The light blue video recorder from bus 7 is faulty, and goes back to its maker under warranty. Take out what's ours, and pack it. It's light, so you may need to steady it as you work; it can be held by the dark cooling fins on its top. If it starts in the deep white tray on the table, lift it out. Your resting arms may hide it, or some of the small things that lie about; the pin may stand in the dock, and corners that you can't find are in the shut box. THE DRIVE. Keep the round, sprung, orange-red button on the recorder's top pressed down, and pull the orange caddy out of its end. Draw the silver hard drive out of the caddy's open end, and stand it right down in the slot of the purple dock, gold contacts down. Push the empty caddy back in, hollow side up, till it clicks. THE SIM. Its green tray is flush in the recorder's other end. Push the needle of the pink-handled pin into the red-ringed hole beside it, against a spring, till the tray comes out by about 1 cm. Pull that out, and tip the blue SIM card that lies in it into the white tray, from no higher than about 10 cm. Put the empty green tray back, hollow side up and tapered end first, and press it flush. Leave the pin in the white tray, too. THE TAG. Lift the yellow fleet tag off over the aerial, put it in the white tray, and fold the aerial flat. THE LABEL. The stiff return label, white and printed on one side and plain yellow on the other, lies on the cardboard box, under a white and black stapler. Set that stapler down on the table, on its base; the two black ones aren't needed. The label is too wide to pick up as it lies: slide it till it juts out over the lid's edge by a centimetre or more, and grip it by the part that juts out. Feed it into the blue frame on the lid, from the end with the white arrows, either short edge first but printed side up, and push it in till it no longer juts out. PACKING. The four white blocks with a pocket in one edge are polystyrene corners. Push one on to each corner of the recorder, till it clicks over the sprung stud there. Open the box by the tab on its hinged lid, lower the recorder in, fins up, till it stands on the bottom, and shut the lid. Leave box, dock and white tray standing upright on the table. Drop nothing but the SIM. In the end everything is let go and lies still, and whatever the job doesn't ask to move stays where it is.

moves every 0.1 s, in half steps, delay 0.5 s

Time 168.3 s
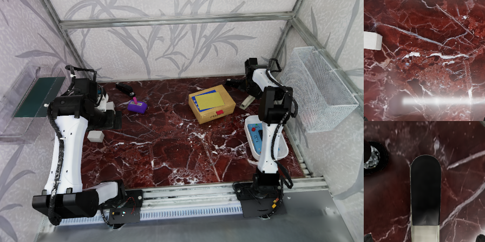C555 R596701434529591529573498432085 L424653352498592539600500505094

R498454492
R500454494506500500500
R500456496508500500500
R500464500506500500500
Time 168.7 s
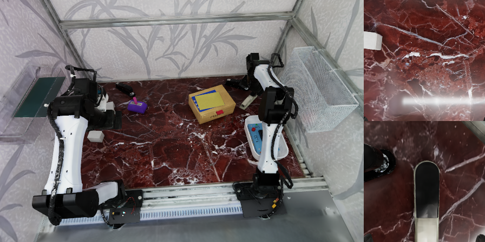C555 R596697434529591529573499432085 L424653352498592539600500505094

R500482500
hold
R500514498
R500514498
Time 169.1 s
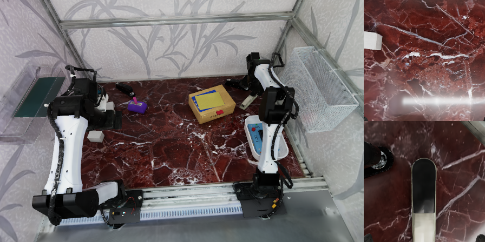C555 R596694433529591530573499432085 L424653352498592539600500505094

R498512500
R500512500
R500512500
R500512500
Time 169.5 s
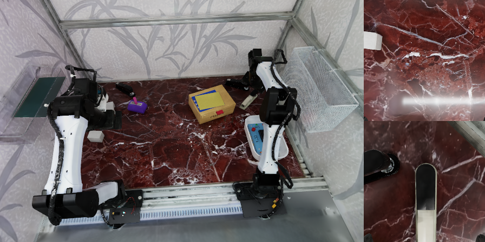C555 R596690434529590533573501432085 L424653352498592539600500505094

R500512500
R500512500
R500510500
R500510500
R500510500
R500510500
R500508500
R500504500
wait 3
R468498498498476500484 L534504540511500479494
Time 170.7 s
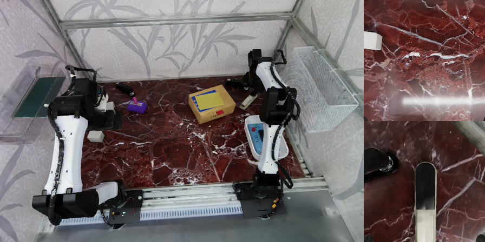C555 R595691433529590532573500432085 L424653352498592539600500505094

R438496497494450502484 L566508579520500457494
R412488494492432502472 L595526611523500439489
R394464495496424502480 L612542625519502431492
R386448495502420502469 L620542630518504425488
R386440491504418502479 L624534634520504423491
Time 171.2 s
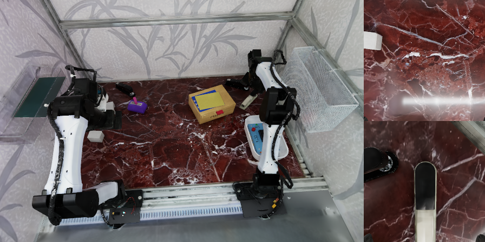C555 R595691433529591532574500433078 L424653352499592539600499505092

R391438485504418504470 L626524632520504421487
R393442485502418504481 L630518630522504419491
R393446481502420504486 L632510626520506417487
R393444479502422504500 L634506623520508415491
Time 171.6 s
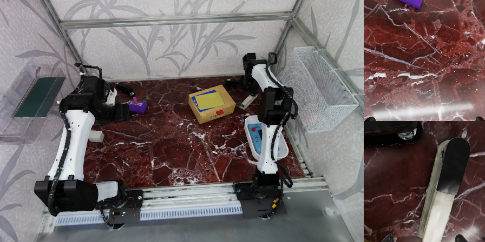C555 R583695431517594530592496460040 L437661368524586545596471504078

R402438491510434504494 L637498615522514413487
R414434502514444505500 L637492605522516409491
R440462497510462504500 L638496581518522409488
R462486490504474502500 L637498561516528409492
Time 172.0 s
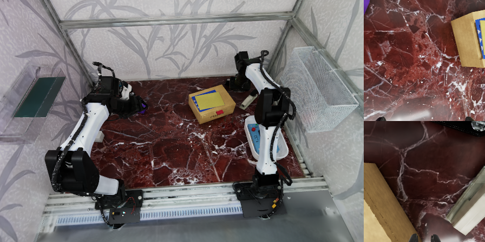C555 R568692429503595531600498497006 L455670386552571548579439503061

R479496489502484502500 L629512526512534414500
R484494491502490502500 L620524500508536420500
R484482497506492504500 L603546475501534434500
R484478501508494504500 L588566460496530448500
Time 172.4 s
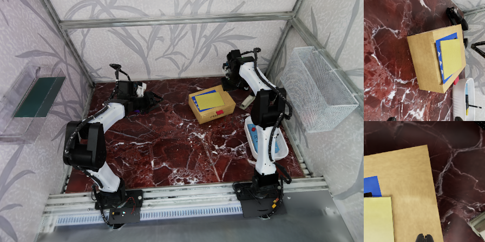C555 R556688429492594532597499525000 L474680403576544547550413500045

R486478501508494504500 L570534463502524464500
R486476499506496504500 L555486479511516475500
R488474499506496502500 L534446496521510481500
R490474500506498502500 L520444503521506485500
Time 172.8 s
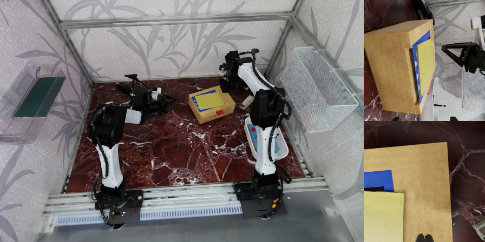C555 R555690427492595530596499529000 L492693408592516537516401501041

R494476500506498502500 L508470498512504491500
R498482502 L504486496508504494500
R500492502 L502490496506504496500
L502492496506504498500
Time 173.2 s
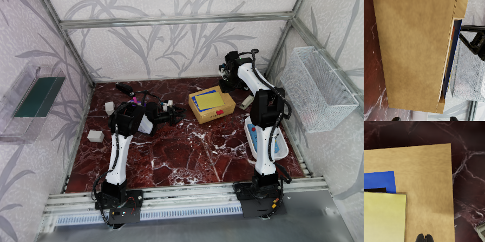C555 R554691427490595530595500531000 L502701403596505528503400505041

R502506502 L502492496506502498500
R502506502 L502494498
R502506502 L502496500
R502506502
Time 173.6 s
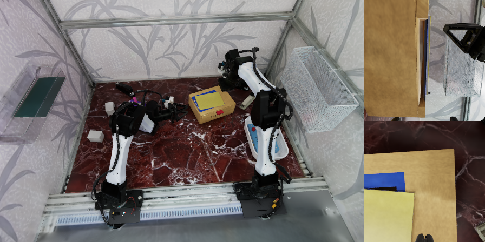C555 R553687427489594533595500532000 L503698404596501528500400502041

R502504502
R502506500
R502504500
R502504500
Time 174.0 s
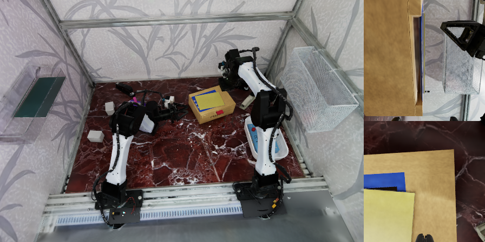C555 R553687427489594533595500532000 L503697403596499527500400499041

R502506500
R502504500
R502504500
R500504500
R500504500
R500504500
R500504500
R500504500
R500504500
R500504500
R500504500
R500524506502500500500
R500544510
R500554506
R500550504
R500540504
R500534500500500500500
R500520502
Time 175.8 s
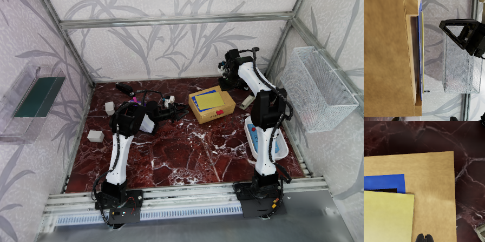C555 R553689428489594533595500532000 L503697403596499527500400499041

R500510502
R500512500500502500500
R502512498
R488512491
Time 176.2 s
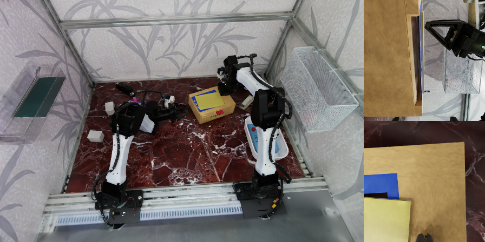C555 R553697427489594532595500532000 L503697403596499527500400499041

R475510485
R463510480
R451510474
R443510469
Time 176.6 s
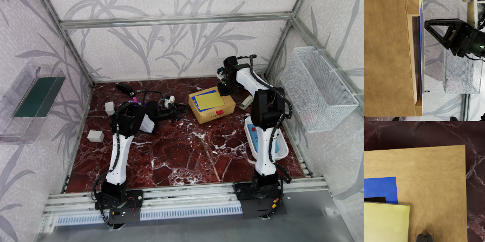C555 R553697428489594533595500532000 L503697403596499527500400499041

R442510463494502502500
R444510459492500502500
R444510455492498502500
R460512454488498499500
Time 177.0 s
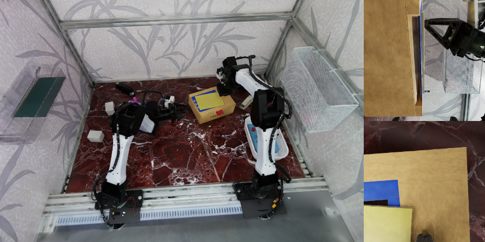C555 R551697428490593535595499531000 L503697403596499527500400499041

R480506457486500499500
R497482470490502500500
R507466474490502500500
R509448476492502500500
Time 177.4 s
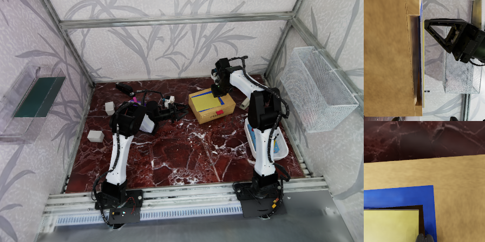C555 R543698426490593535595499531000 L503697403596499527500400499041

R507432488
R504430498502502502500
R504434500504502502500
R504458496
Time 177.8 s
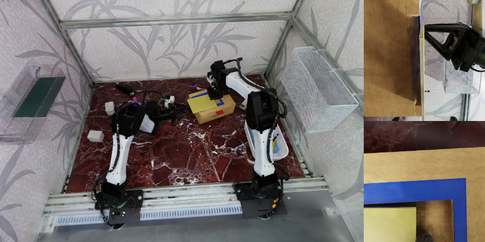C555 R541699423490594532595499532000 L503697403596499527500400499041

R504474492
R504482492
R504482494
R504480496
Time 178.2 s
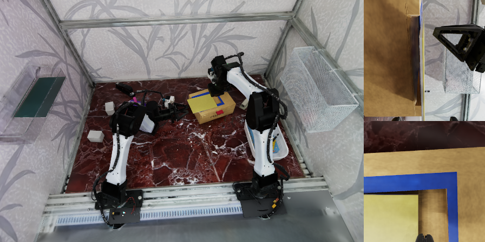C555 R540690423490594533595499532000 L503697403596499527500400499041

R502480498
R502482500
R502486500
R502490500
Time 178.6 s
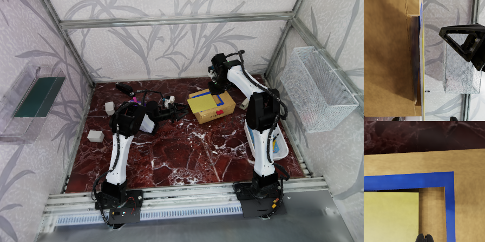C555 R540689423490594532595499532000 L503697403596499527500400499041

R502490500
R500490500
R500490500
R498492500
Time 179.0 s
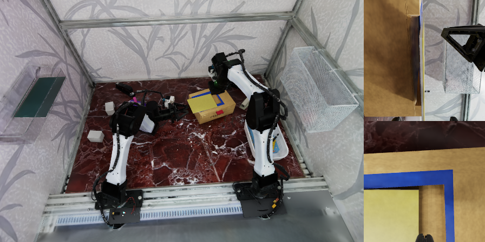C555 R541688423490594532595499532000 L503697403596499527500400499041

R498494500
hold
hold
hold
hold
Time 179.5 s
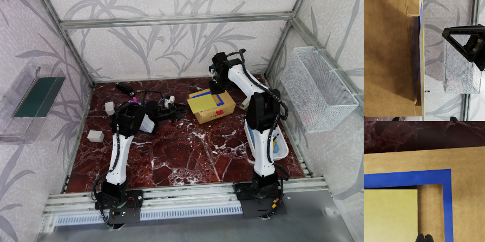C555 R541687423490594532595499532000 L503697403596499527500400499041

L506500496498490500500
L510502492496480502500
L528500495496482500500
L540488502500488500500
L537474514506494498500
L531474522506494496500
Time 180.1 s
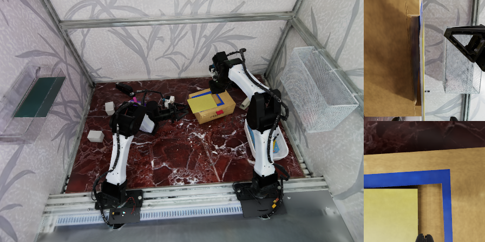C555 R541687423490594532595499532000 L503697403596499527500400499041

L523476521506496496500
L517486515
L512496509
L506500504
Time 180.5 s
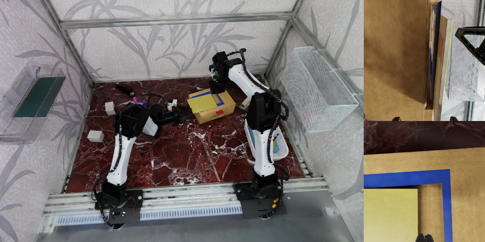C555 R541687423490594532595499532000 L510700401595502532501400503041

L502498504
L502496504
L502496504
L502494504
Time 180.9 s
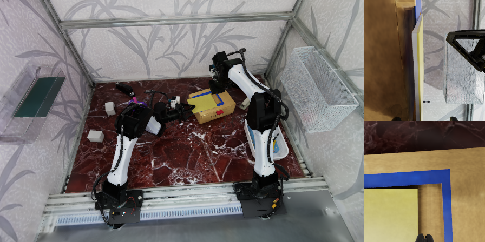C555 R541687423490594532595499532000 L513697404595500533500400500041

L502494504
L502496502
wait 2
L500500500500500500495
L498500500500500500495
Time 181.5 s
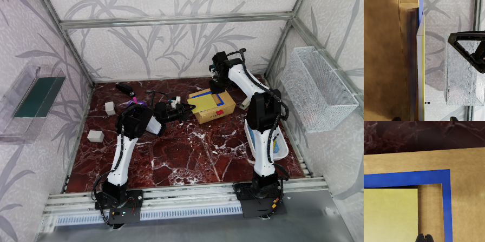C555 R541687423490594532595499532000 L513697404594500533500400500041

L498500500500500500494
L498500500500500500494
L498500500500500500494
L498500500500500500494
L498500500500500500494
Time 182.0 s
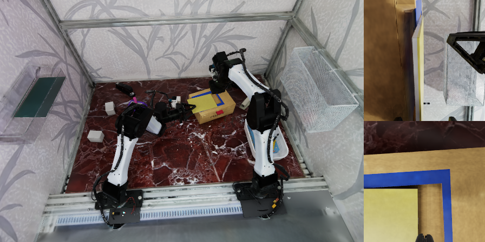C555 R541687423490594532595499532000 L513697404594500533500400500037

L498500500500500500494
L500500500500500500494
L500500500500500500494
L500500500500500500494
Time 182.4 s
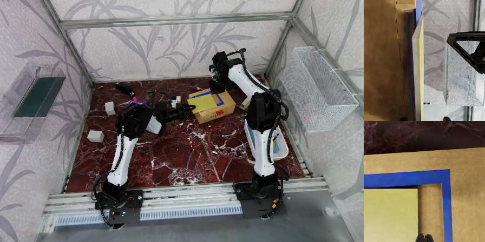C555 R541687423490594533595499532000 L513697404594500533500400500028

L500500500500500500494
L500500500500500500494
L500500500500500500495
L500500500500500500495
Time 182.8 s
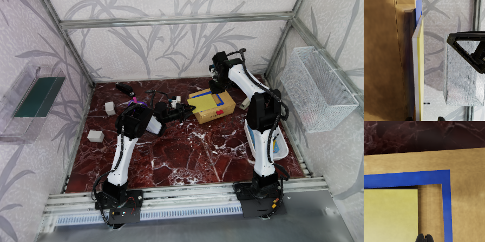C555 R541687423490594533595499532000 L513697404594500533500400500020

L500500500500500500495
hold
hold
hold
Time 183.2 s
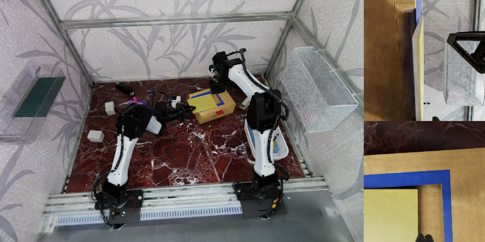C555 R541687423490594533595499532000 L513697404594500533500400500011

hold
hold
L500500500500500500496
hold
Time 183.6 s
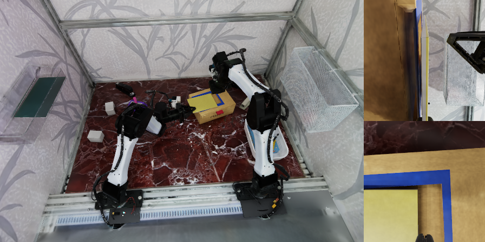C555 R541687423490594533595499532000 L513697404594500533500400500003

hold
L500498500500500500507
hold
hold
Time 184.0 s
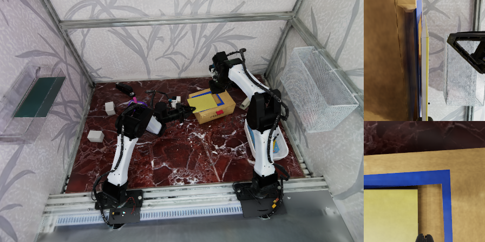C555 R541687423490594533595499532000 L513697404594500533500400500003

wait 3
R530512495496504500500 L498496500504500500500
R561522491492508498500 L498492500506500502500
R585530484488514497500 L496490500506500504500
R597522483490516498500 L496486500508500504500
R579508486494512498500 L496476500522502507500
R559498487498508500500 L494470498531502512500
R528492491 L482460501555502521500
R512492493 L470454503575502526500
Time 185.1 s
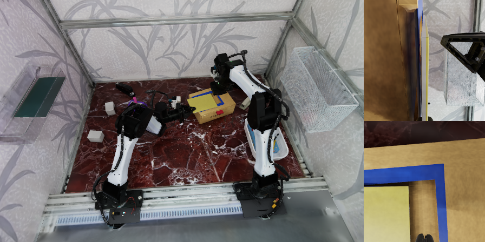C555 R548692421492596528596500527000 L513698404594500533500400500003

R500488494 L458450504591502530500
R498488494 L454450502599502533500
R498488494 L454454496602502535500
R498488494 L456458492606504535500
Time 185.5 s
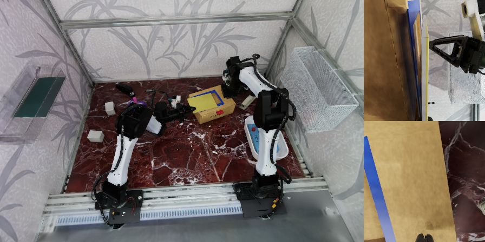C555 R560695420496597525598500518000 L513697404594501533505401489003

R500488494 L456460490606504535500
R500494494 L456462490606504537500
R500500496 L457464488606504537500
R500504498 L457464486608504537500
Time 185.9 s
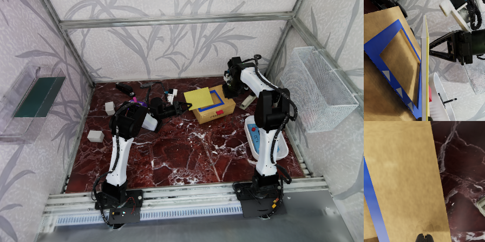C555 R560695420495597525598500519000 L506691407594501534519415451003

R500504498 L457468486608506537500
R500504498 L457472486608506537500
R500504498 L457476484606506537500
R500504498 L459478482606504537500
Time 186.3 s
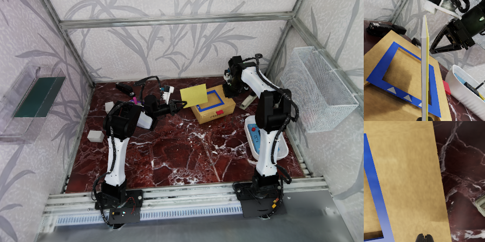C555 R560693419495596526598500520000 L500688408594501534531452418003

R500504498 L459480480606504537500
R500504498 L459482482606504537500
L459484482606504537500
L457486482606506535500
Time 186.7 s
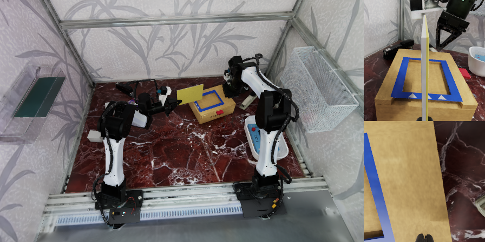C555 R560693419495596526598500520000 L493685408594501534534503406003

L459490480608506535500
L459492480608506535500
L461502478606504535500
L461510478604504535500
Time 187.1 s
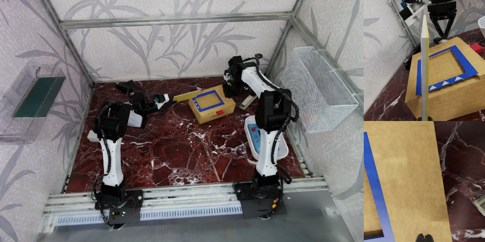C555 R560693419495596526598500520000 L486684408594501535529552419003

L463528478593502530500
L465546482579502528500
L477580483549500520500
L487602483525498515500
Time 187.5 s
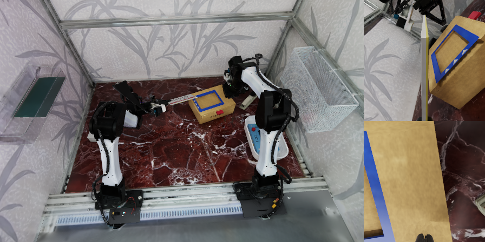C555 R560693419495596526598500520000 L480684407594501534516588455003

L513576487512502509500
L532542492508504506500
L528510497506504502500
L520500499
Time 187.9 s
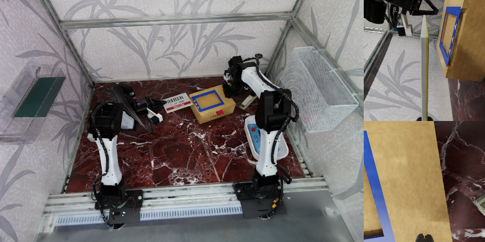C555 R560693419495596526598500520000 L474689407594500535502600495003

L506502502
L502506500
L500508502
L500508502
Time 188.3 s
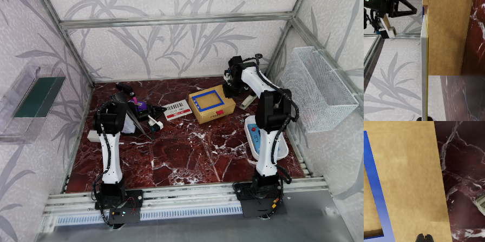C555 R560693419495596526598500520000 L477698405594502534498600500003

L500508502
L500506500
hold
hold
hold
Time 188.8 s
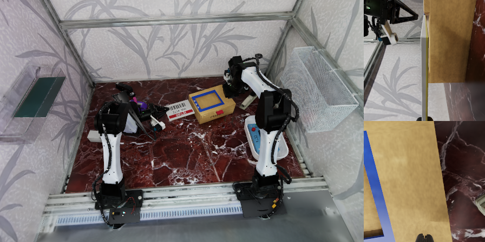C555 R560693419495596526598500520000 L478697405595501533498600501003

R500512504 L508502504498498500500
R500522508502498500500 L514502511498496500500
R502532504500498500500 L519502513
R502538498500498498500 L523502511
R500528500 L524504507
R500516504 L520506507
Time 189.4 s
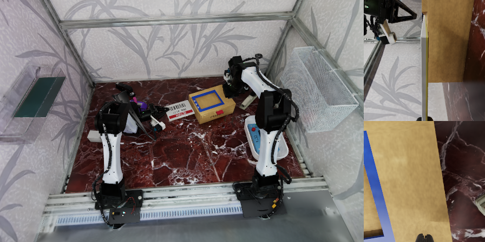C555 R560693419495596526598500520000 L478698405594501533498600501003

R502512504 L516508507494498500500
R502512504 L516506507494498500500
R500512504 L520506509494498498500
R500512504 L523506511494498498500
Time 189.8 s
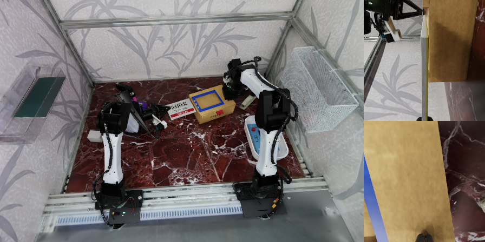C555 R560697418495597524598500520000 L481697407594501535498600502003

R502512504 L529510515492498498500
R502512504 L535510518492498498500
R502512502 L545506522494498498500
R502512502 L551504524494496500500
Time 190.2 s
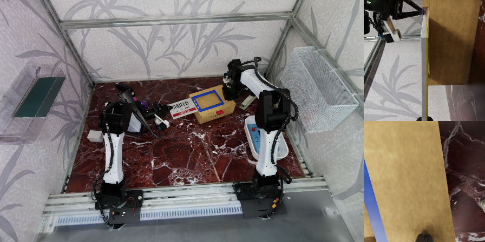C555 R560697418495597524598500520000 L483698408594501535498600502003

R502512502 L555504527494496500500
R502512502 L557504527494496500500
R502512500 L557504527494496500500
R500512500 L557504527494498500500
